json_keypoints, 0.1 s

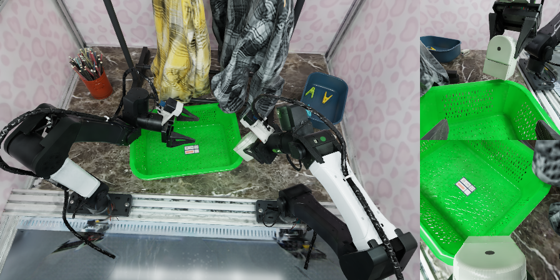R 168 -175 171, 35 51 -78, 82 -57 -1, 56. L 213 11 173, -9 -99 -12, -99 8 6, 80. Camera -188 -47 857, 47 0 -88, 4 -100 2
{"right": {"points": [126.5, -237.0, 265.4, 137.4, -153.7, 171.7, 199.5, -197.1, 171.0]}, "left": {"points": [223.1, 129.2, 187.4, 162.8, 14.6, 175.8, 262.3, 6.5, 169.6]}}

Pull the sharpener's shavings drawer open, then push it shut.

{"right": {"points": [130.6, -224.9, 269.3, 152.0, -144.0, 181.5, 183.7, -160.2, 181.5]}, "left": {"points": [231.6, 107.0, 188.6, 156.9, 1.1, 178.9, 254.3, -20.4, 175.9]}}
